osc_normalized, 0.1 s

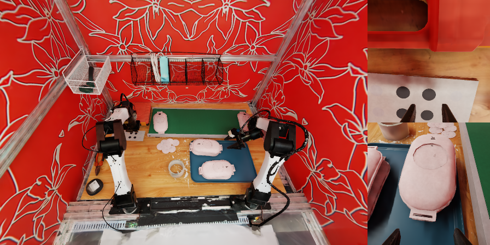R 317 -241 73, -4 83 -56, 100 6 1, 58. L 444 356 37, 17 1 -99, 1 -100 0, 31. Camera -150 61 856, 63 -4 -78, -3 -100 2

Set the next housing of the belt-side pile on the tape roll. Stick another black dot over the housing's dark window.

[0.004, -0.001, 0.000, 0.000, 0.000, 0.000, -0.28, 0.003, 0.001, 0.001, 0.000, 0.000, 0.000, 0.34]
